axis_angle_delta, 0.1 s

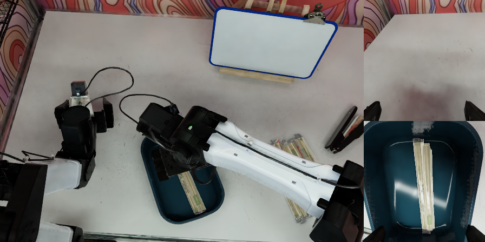R 210 58 122, 12 4 -99, 38 -93 0, 90. L 370 331 74, 87 24 -42, 21 -97 -11, 91. Camera -14 58 838, 42 2 -91, 7 -100 1

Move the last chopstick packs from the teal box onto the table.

right position: -0.1 -0.2 -1.2; rotation: -0.25 0.62 0.75 1.4; gripper: 8.6
left position: 0.0 0.0 0.0
